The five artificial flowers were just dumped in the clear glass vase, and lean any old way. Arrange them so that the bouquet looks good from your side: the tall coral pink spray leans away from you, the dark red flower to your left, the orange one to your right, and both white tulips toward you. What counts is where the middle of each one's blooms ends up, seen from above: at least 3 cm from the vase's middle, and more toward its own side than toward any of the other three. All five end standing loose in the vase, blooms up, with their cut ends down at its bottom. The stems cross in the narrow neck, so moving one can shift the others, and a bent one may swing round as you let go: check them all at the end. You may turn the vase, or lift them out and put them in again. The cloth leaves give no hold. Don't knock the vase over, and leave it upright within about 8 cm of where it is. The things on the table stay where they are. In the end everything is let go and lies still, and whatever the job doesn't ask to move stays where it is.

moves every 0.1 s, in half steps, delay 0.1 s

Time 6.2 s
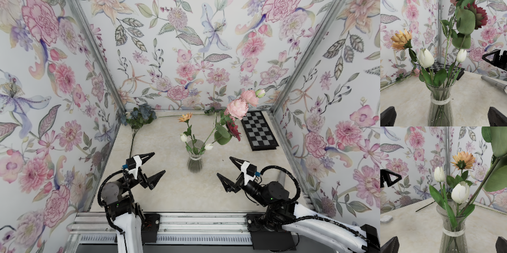C551 R529651323426487566566503575095 L465646323582491556556499417095

R488528522498548509500
R490528520498548509500
R490526523498550509500
R490522523499550510500
R484514526499550510500
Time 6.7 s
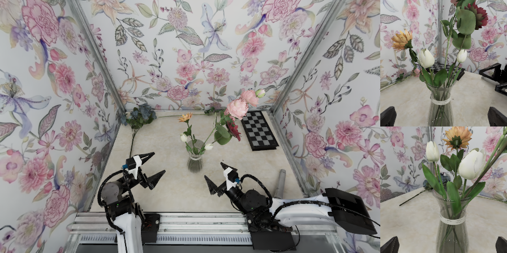C551 R520664324440495580580501560095 L465646323582490556556499417095

R481510526500550511500
R479514529499550510500
R477526528497548503500
R477528531497548500500
R480530531497546497500
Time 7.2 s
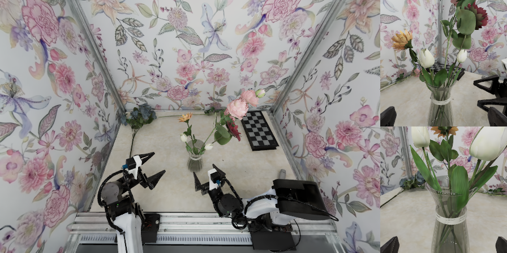C551 R509670329466496594594502534095 L465646323582490556556499418095

R494526521497534497500
R498528523497532494500
R501526523497530494500
R493530526495528493500
R499530518495522490500
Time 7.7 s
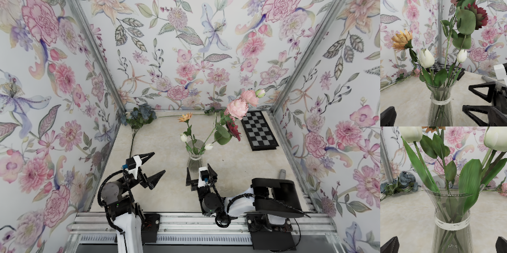C551 R504672332481496598598504519095 L465646323582490556557499418095

R506530520497520489500
R508530521497520489500
R505530524497520489500
R505526524497520489500
R507526522497520489500
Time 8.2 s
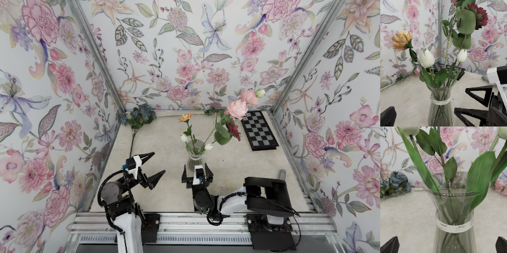C551 R502673335491497600599505509095 L465646323582490556557499418095

R507528522497518486500
R509528517497516486500
R510528512497512486500
R513526509498510487500
R513524507498508487500
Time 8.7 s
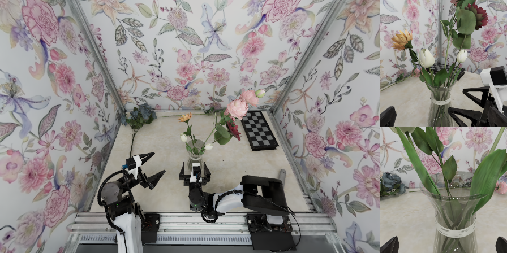C551 R501674337496498600600505504095 L465646323582490556557499418095

R513524507498508490500
R513520507498506490500
R510518507498506490500
R509512505498504493500
R506508503
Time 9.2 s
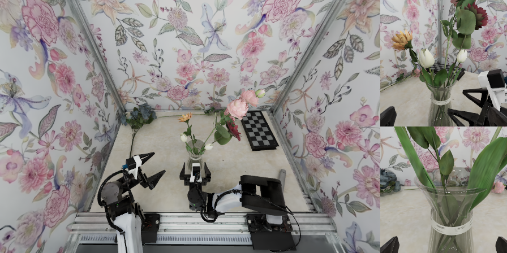C551 R502676338499499600600500501095 L465646323582490556557499418095

R503504500
hold
hold
hold
R499500521500506500500
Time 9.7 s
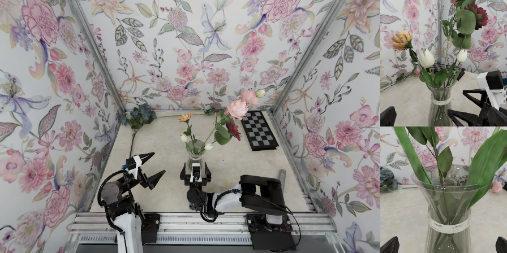C551 R502677338499499600600500501095 L465646323582490556557499418095

R497500541500512500500
R497500557500516500500
R495498553501514501500
R497498541500510500500
R495496523
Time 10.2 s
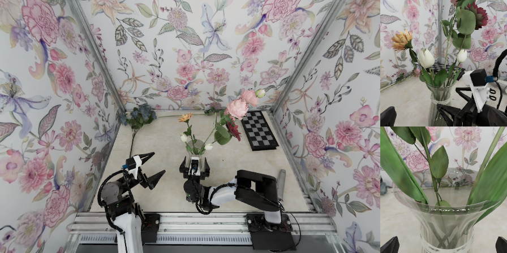C551 R503677347508499600600500492095 L465646323582490556557499418095

R494494519
R494494519500502500500
R494496521
R494498521
R492498520500500500500
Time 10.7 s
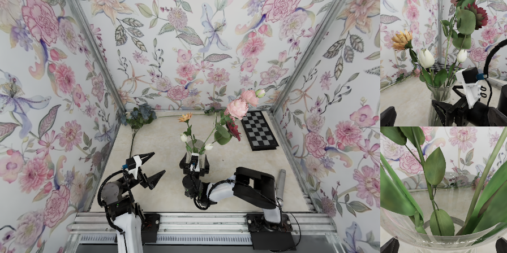C551 R504677351513499599599500487095 L465646323582490556557499418095

R491498519
R489496517
R489498512
R488498508
R486498503
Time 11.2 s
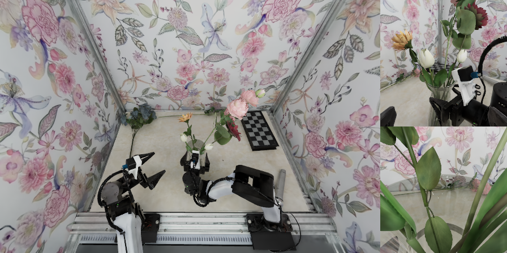C551 R505677353515499599599500485095 L465646323582490556557499418095

R486496503
R487496502
R487496502
R490496502
R493498502
R496498502
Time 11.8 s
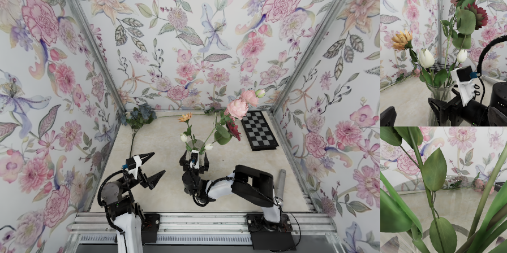C551 R504677354513499599599500487095 L465646323582490556557499418095

hold
hold
hold
hold
R501500501501502501492
R501500501501502501492
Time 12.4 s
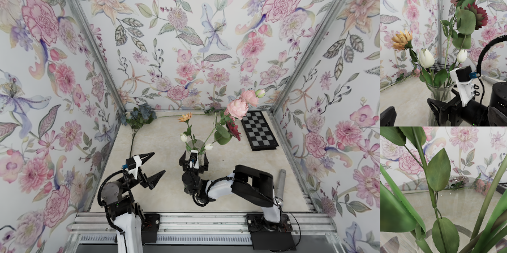C551 R503677354512499599599499488092 L465646323582490556557499418095

R500500500501500501484
R501498499501500501484
R501496499501500501484
R503498500500500500484
R501500499500500500484
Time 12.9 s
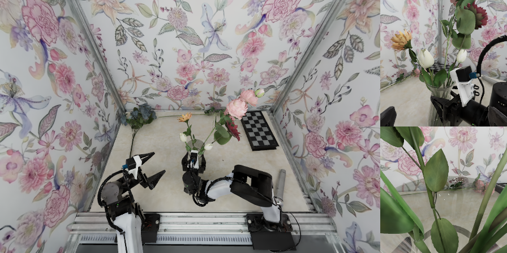C551 R503677354513499599599500487069 L465646323582490556557499418095

R501500499500500500484
R501500499500500500492
R500500500500500500492
R499492499500488500492
R499484499500476500490
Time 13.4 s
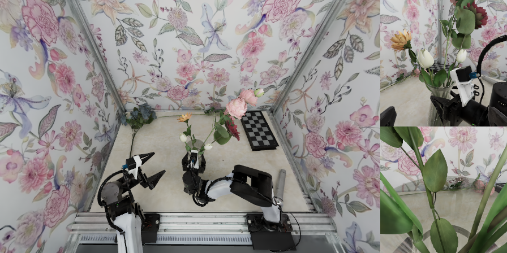C551 R503677354513499599599500487068 L465646323582490556557499418095

R496480499500462500490
R494476500500454497490
R490476499501450499490
R486476498501446499490
R483476495503444500490
